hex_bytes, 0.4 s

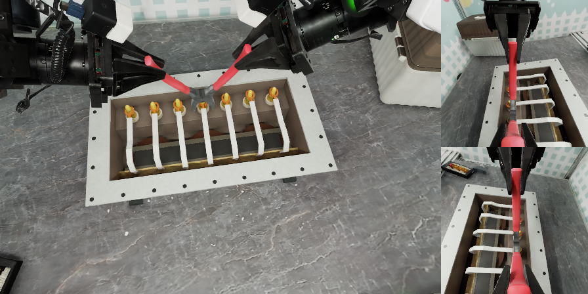R 36 332 302, -85 53 -5, -16 -17 97, 15. L -93 334 282, 93 32 20, 16 16 -97, 15. Camera 565, 1 91 42, 100 -1 0

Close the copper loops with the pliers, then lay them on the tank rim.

8F37EB87D84D8037A4FFF8A881C8867AF7CE839FFF
